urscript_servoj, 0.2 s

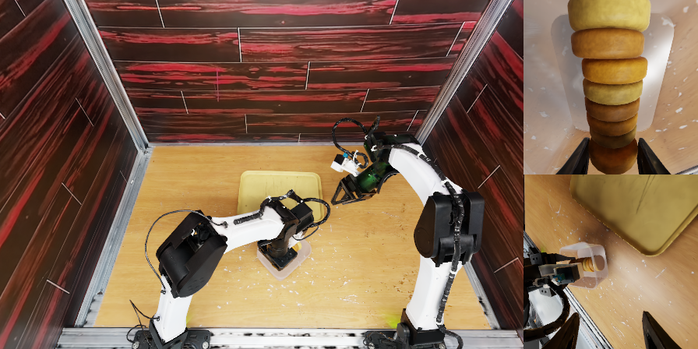R joints 5 115 102 -81 -38 -23, 355 -166 164, -13 60 -79, 42 -69 -60, 57. L joints -52 113 80 -58 0 -4, 218 28 45, -3 3 -100, -74 -67 0, 41. Camera -116 57 885, 62 1 -78, 1 -100 -1
servoj([0.0819, 2.0121, 1.7780, -1.4081, -0.6557, -0.4019]) # right
rq_move(91) # right
servoj([-0.9130, 1.9750, 1.3903, -1.0131, -0.0034, -0.0751]) # left
rq_move(138) # left

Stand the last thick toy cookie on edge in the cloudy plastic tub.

rq_move(88) # right
servoj([-0.9103, 1.9846, 1.3599, -0.9595, -0.0039, -0.0735]) # left
rq_move(157) # left
